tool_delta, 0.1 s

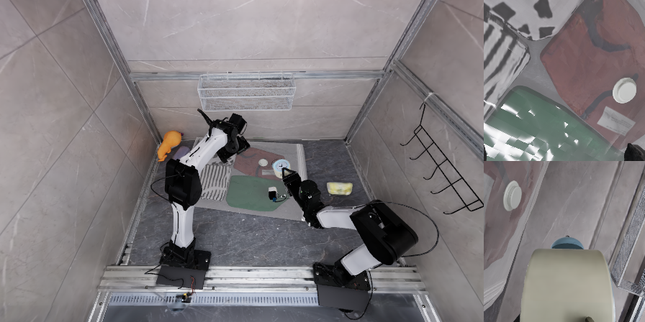R 186 728 503, -31 17 94, -32 -95 7, 49. L -42 703 595, 10 95 31, 84 -24 48, 90. Camera 884, -1 78 62, 100 1 0

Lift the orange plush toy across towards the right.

R430491473506458516458 L570456511497516518501
